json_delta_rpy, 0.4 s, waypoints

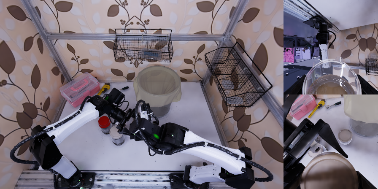R 177 -41 285, 63 35 -69, 24 -94 -26, 80. L 187 -28 251, -37 -81 -46, 89 -44 6, 80. Camera -131 -54 895, 64 1 -77, 1 -100 0

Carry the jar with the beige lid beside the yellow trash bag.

{"right": {"position": {"x": 0.4, "y": -0.8, "z": 3.0}, "rotation": {"roll": 0.5, "pitch": -0.8, "yaw": -0.6}, "grip": 0.68}, "left": {"position": {"x": 2.5, "y": 1.9, "z": -10.8}, "rotation": {"roll": 1.5, "pitch": -0.1, "yaw": 0.4}, "grip": 1.00}}
